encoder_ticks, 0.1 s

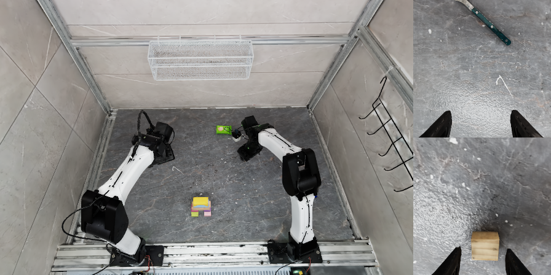R joints 18 124 95 -53 -3 -20, 422 -164 29, 10 8 -99, 61 -80 -1, 48. L joints -18 93 79 -60 -12 -37, 350 228 149, 31 12 -94, 35 -94 -1, 61. Camera -86 39 964, 55 -1 -83, -2 -100 0
2250,3460,3126,1441,2015,1822,48,1840,3110,2945,1364,1907,1632,61

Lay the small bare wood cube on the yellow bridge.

2250,3474,3124,1465,2014,1821,49,1840,3110,2945,1364,1907,1632,60
